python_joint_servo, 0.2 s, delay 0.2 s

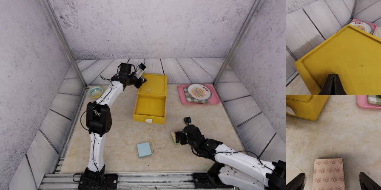R joints 40 56 21 -12 21 23, 244 -181 85, 72 13 -68, 15 -99 -3, 85. L joints -17 127 119 -27 32 22, 558 47 236, 52 -71 -48, -81 -59 -2, 0. Camera -143 59 872, 66 0 -75, -1 -100 -1
right.servo_j([0.690, 0.972, 0.367, -0.207, 0.361, 0.397])
right.gripper.move(0.085)
left.servo_j([-0.293, 2.216, 2.075, -0.480, 0.567, 0.378])
left.gripper.move(0.000)

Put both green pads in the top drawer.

right.servo_j([0.685, 0.989, 0.337, -0.134, 0.317, 0.371])
right.gripper.move(0.086)
left.servo_j([-0.294, 2.228, 2.072, -0.494, 0.566, 0.379])
